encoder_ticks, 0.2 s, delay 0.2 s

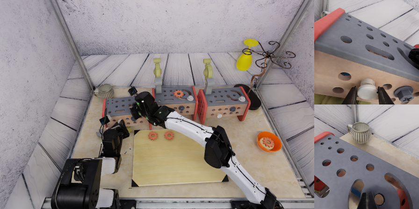R joints 54 147 138 -20 10 6, 445 238 169, 67 57 -47, 64 -76 0, 0. L joints -1 80 13 52 -5 -28, 363 308 124, 97 5 -23, 15 -89 44, 26. Camera -125 94 848, 65 2 -76, 1 -100 -2
2665,3723,3620,1817,2166,2120,0,2037,2954,2198,2635,1992,1726,26

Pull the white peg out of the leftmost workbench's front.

2655,3745,3615,1809,2188,2125,0,2045,2944,2142,2641,2045,1471,10
